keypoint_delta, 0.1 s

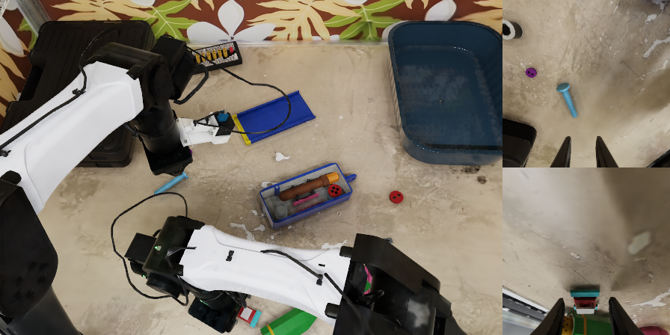R -46 679 99, 26 96 -13, 48 -1 88, 43. L -158 589 325, -1 100 1, 38 1 -93, 24. Camera 703, -3 88 48, 100 4 0

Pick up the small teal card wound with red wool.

R497509500492501498495501507 L500500500498500504502500496
